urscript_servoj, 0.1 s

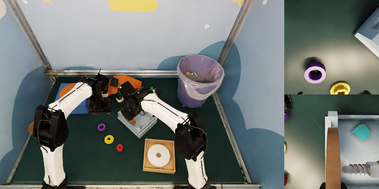R joints 42 115 104 -58 0 -4, 351 8 144, 27 23 -93, 71 -70 3, 12. L joints -19 118 103 -71 6 -16, 381 152 112, 4 -12 -99, -7 -99 12, 62. Camera -133 -43 882, 64 -2 -76, 0 -100 2
servoj([0.7353, 2.0030, 1.8094, -1.0129, 0.0012, -0.0719]) # right
rq_move(223) # right
servoj([-0.3266, 2.0524, 1.8014, -1.2419, 0.1072, -0.2879]) # left
rq_move(84) # left

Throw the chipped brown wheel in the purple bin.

servoj([0.7662, 1.9221, 1.8591, -1.1146, -0.0142, -0.0248]) # right
rq_move(255) # right
servoj([-0.3247, 2.1039, 1.8826, -1.2532, 0.1980, -0.5065]) # left
rq_move(90) # left
